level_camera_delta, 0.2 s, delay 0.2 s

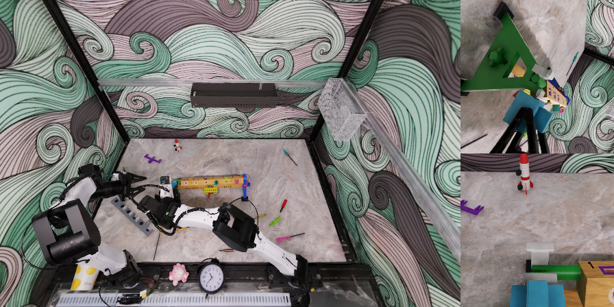R -254 777 466, -6 34 94, 100 0 7, 31. L -365 728 452, 73 49 48, 23 -84 50, 51. Camera 896, 1 76 65, 100 -1 0

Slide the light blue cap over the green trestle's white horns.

R501500506500500500469 L500500500500500500501
